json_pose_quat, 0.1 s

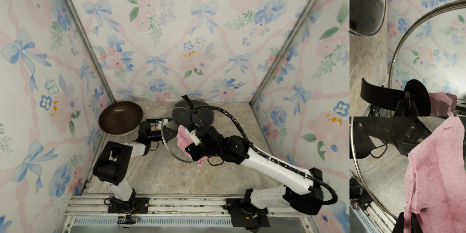R 195 7 254, 36 55 -75, 59 -76 -28, 9. L 326 59 189, 17 -98 -3, 2 -2 100, 6. Camera -118 78 882, 63 -1 -77, 1 -100 1
{"right": {"position": [0.195, 0.007, 0.254], "rotation": [0.229, -0.900, -0.259, -0.265], "gripper": 0.009}, "left": {"position": [0.326, 0.059, 0.189], "rotation": [0.695, 0.714, 0.067, 0.055], "gripper": 0.006}}

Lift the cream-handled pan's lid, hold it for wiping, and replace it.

{"right": {"position": [0.198, 0.015, 0.246], "rotation": [0.234, -0.899, -0.261, -0.262], "gripper": 0.000}, "left": {"gripper": 0.000}}
